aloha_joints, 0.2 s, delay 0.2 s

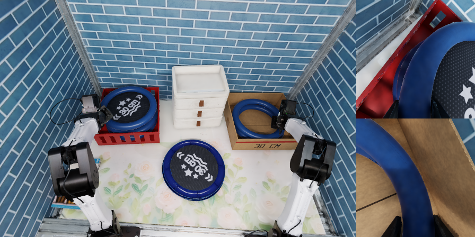R joints -11 133 104 -22 20 -6, 563 -481 72, 50 -44 -75, -32 -89 31, 35. L joints 18 105 78 -19 1 -30, 483 448 154, 67 17 -73, 58 -73 36, 35. Camera -76 72 885, 62 1 -79, 5 -100 3
[0.313, 1.841, 1.365, -0.327, 0.026, -0.520, 0.39, -0.201, 2.324, 1.810, -0.379, 0.354, -0.106, 0.40]

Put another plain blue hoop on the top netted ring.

[0.313, 1.841, 1.365, -0.326, 0.026, -0.520, 0.00, -0.198, 2.329, 1.805, -0.372, 0.359, -0.106, 0.27]
